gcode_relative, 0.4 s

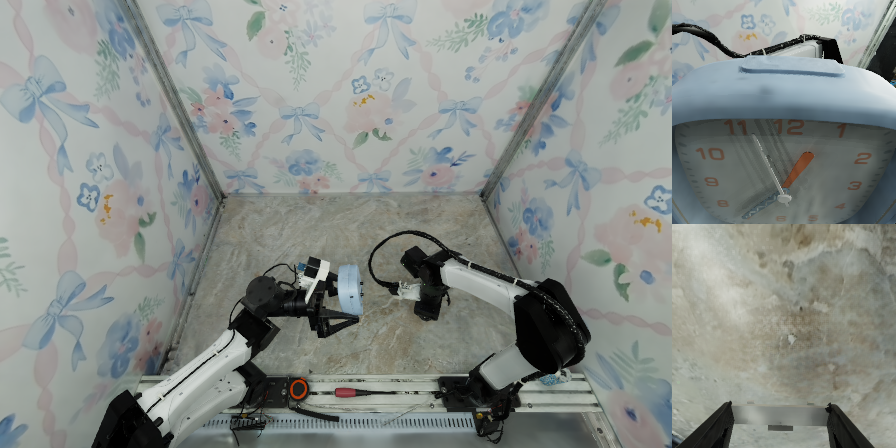R 211 -201 52, -4 -14 -99, 93 -37 1, 56. L 126 40 306, -3 -99 12, -93 7 35, 89. Camera -122 73 875, 63 0 -77, 0 -100 0

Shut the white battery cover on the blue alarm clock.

T1 G91 G1 X8.7 Y40.6 Z24.8 A14.7 B-4.2 C-5.5 S50.7
T2 G91 G1 X0.0 Y0.0 Z0.0 A0.0 B0.0 C0.0 S49.0
